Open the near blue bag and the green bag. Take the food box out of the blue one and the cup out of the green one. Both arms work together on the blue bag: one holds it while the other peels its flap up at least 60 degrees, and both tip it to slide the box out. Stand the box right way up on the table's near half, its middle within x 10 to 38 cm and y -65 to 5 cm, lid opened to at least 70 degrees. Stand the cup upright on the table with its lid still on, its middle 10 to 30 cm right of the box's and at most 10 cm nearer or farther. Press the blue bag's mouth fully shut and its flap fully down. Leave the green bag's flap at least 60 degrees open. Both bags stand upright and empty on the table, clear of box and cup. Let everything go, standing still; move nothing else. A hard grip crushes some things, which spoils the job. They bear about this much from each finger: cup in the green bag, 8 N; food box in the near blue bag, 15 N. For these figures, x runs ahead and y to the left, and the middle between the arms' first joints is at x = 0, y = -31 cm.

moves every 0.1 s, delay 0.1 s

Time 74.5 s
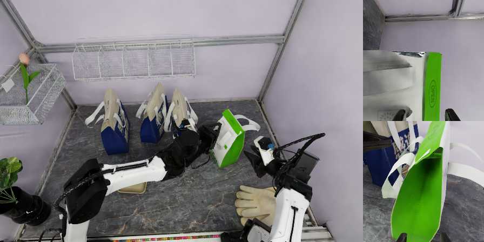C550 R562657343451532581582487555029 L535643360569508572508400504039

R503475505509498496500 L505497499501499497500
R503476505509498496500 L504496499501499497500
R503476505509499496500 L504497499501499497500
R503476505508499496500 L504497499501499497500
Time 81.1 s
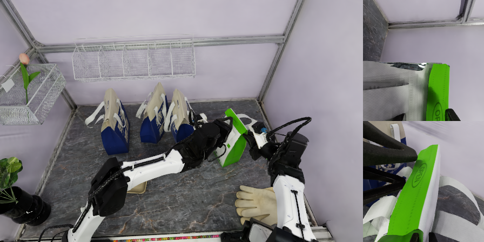C550 R561651358453528584582478553008 L547644368563513576513401507039

R490501496499495503500 L505461489504503491500
R491501496499495503500 L505461489504503491500
R491501496499495503500 L505461489504503491500
R490501496499495503500 L505461489504503491500
R490501496499495503500 L505461489504503491500
R491501496499495503500 L505461489504503491500
R491501496499495503500 L505461489504504491500
R491501496499495503500 L505461489504504491500
R491501496499495503500 L505461489504504491500
R491501496499495503500 L505461489504504491500
R491501496499495503500 L505461489504504490500
R491501496499495503500 L500500500500500500500
R491501496499495503500
R491501496499495503500
R491501496499495503500 L500498499
R491501496499495503500 L497498496501501497500
R491501496499495503500 L494498492502502495500
R491501496499495503500 L491497489503503493500
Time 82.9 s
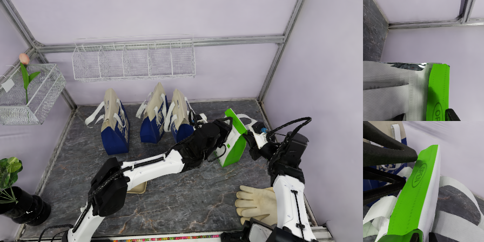C550 R560651357452527583581478554008 L546644368563512577512401506039

R494502497499497502500 L492497488503504492500
R497503499 L496497490502504494500
R501504501 L500494489501505496500
R503504501498502500500 L502491488500505498500
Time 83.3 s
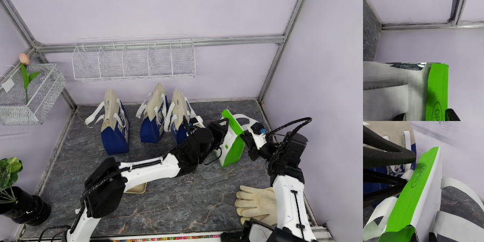C550 R557650356447526581579480558008 L543644367563505577506400502039

R503504501498502500500 L503489487499505499500
R503504501498502500500 L503485485499505500500
R503504501498502500500 L503486485499505499500
R504504501498502500500 L503486486499505499500
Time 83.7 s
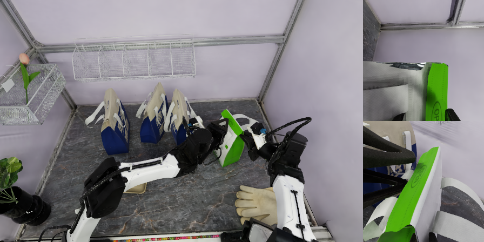C550 R557650356446525581578480559008 L543644366563505577505400502039

R504504501498503500500 L504486486499505499500
R504504501498503500500 L504486486499505499500
R504504501498503500500 L504486486499505499500
R504504501498502500500 L504486486499505499500
R504504501498502500500 L504485487500504498500
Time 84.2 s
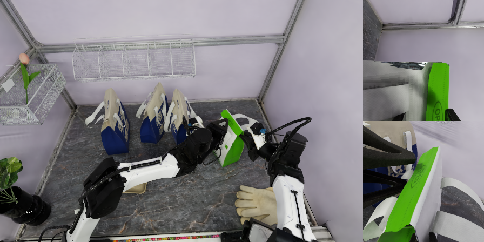C550 R557650356446525580578480559008 L543644366563507577507400503039

R504504502498503500500 L504486489501504497500
R504503502 L504488491501503497500
R504503502 L502491495501502497500
R504503502 L499495501
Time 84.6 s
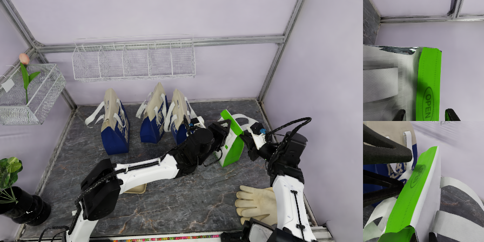C550 R557650356446525580578480559008 L544641363566507575506400504039

R504503502 L494498509501497499500
R504503502 L491497512501495499500
R503502501 L493496510501495499500
R503502501 L493497510501496499500
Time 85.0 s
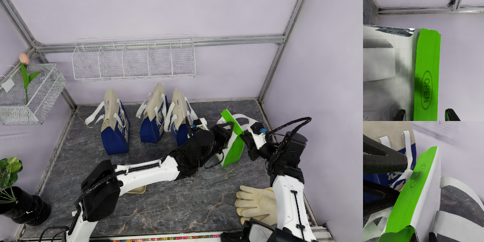C550 R557650356447526581579480558008 L546641359570507571505400504039

R502502501 L494498509501496499500
L495498507501497500500
L497499504
L500500500
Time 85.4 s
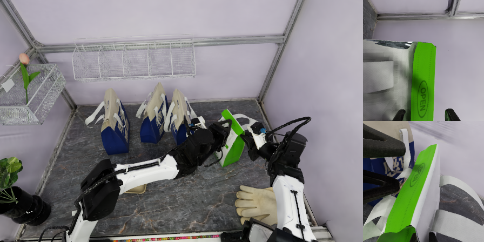C550 R558651357448527581580481557008 L545640362567505574504400503039

hold
hold
hold
hold
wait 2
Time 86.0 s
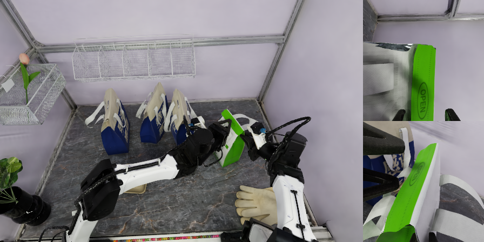C550 R558651357448527581580481557008 L544640362567505574504400503039

L507501501
L512501503
L516499505
L520504507
L518513507498500503500
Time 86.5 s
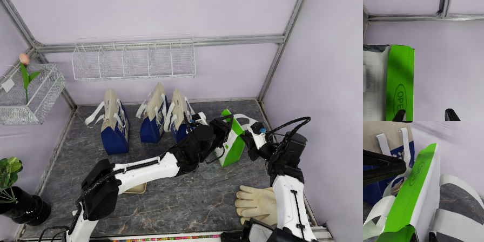C550 R558651357448527581580481557008 L546633363567501574501400500039

L515519505497500506500
L511518503496501506500
L508513501497501505500
L506512500497501504500
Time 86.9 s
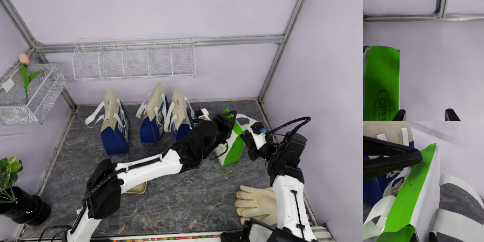C550 R558651357448527581580481557008 L548631364567501575501400500039

L505512500498501504500
L505511500498501503500
L505509500
L505508500
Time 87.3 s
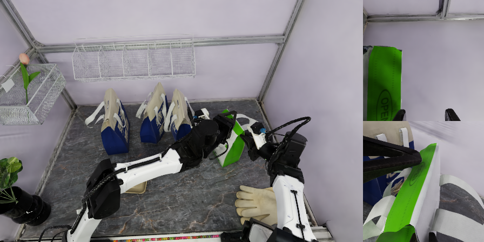C550 R558651357448527581580481557008 L548631364567503575503400502039

L505507500
L505507500
L505507500
L505507500
L504509500
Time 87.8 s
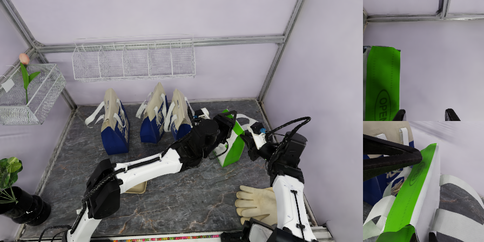C550 R558651357448527581580481557008 L548631365567503575503400502039

L504511500
L504512500
L503509500
L502504499
